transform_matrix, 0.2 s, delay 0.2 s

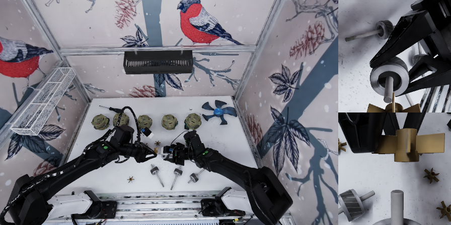R 218 -39 132, 20 83 -52, 97 -8 24, 44. L 205 25 180, 12 -79 -60, -72 -49 49, 32. Camera -121 -56 880, 64 0 -77, -2 -100 -1
right matrix: -0.160 0.967 0.197 0.218 0.552 -0.077 0.830 -0.039 0.818 0.242 -0.522 0.132; gripper: 0.044
left matrix: 0.683 -0.721 0.115 0.205 -0.379 -0.485 -0.788 0.025 0.624 0.495 -0.605 0.180; gripper: 0.032

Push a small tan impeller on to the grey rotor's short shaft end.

right matrix: -0.160 0.967 0.196 0.218 0.552 -0.077 0.830 -0.039 0.818 0.241 -0.522 0.132; gripper: 0.000
left matrix: 0.692 -0.714 0.107 0.204 -0.384 -0.490 -0.782 0.016 0.611 0.501 -0.613 0.159; gripper: 0.022
